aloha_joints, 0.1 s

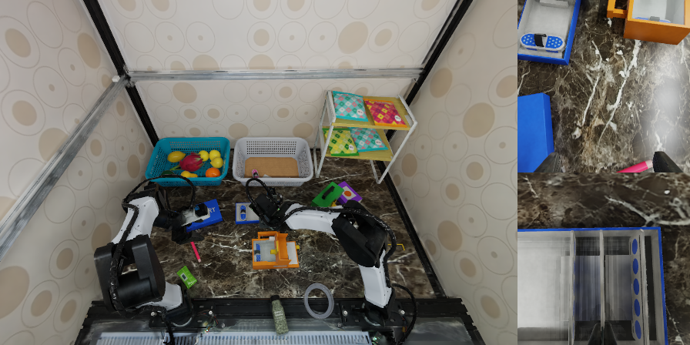R joints 52 118 76 -23 25 42, 341 12 29, 55 4 -84, 7 -100 0, 1. L joints 18 83 57 -70 40 100, 238 266 130, 11 -63 -77, -98 -18 1, 65. Camera -122 65 875, 64 0 -77, 0 -100 0
[0.308, 1.441, 0.993, -1.228, 0.691, 1.742, 0.69, 0.911, 2.063, 1.329, -0.405, 0.429, 0.735, 0.01]

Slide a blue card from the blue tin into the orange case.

[0.308, 1.441, 0.993, -1.228, 0.691, 1.742, 0.71, 0.911, 2.007, 1.387, -0.494, 0.428, 0.740, 0.00]
